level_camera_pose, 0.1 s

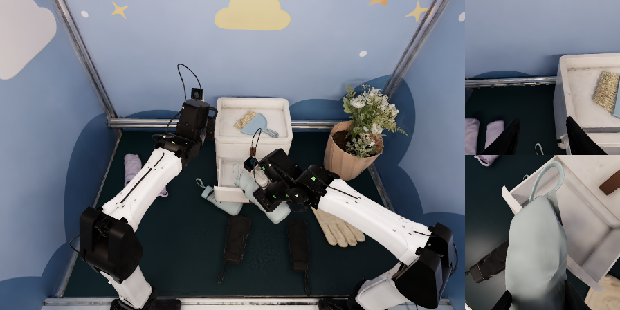R 99 666 401, -31 85 43, 71 -10 70, 45. L -95 558 603, 0 43 90, 100 4 -2, 52. Camera 885, 1 77 64, 100 -1 0
R525666350469585543571490570045 L476639401500543590600504498052

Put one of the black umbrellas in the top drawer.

R522667357464586536553487584000 L478641394510542590599497490061
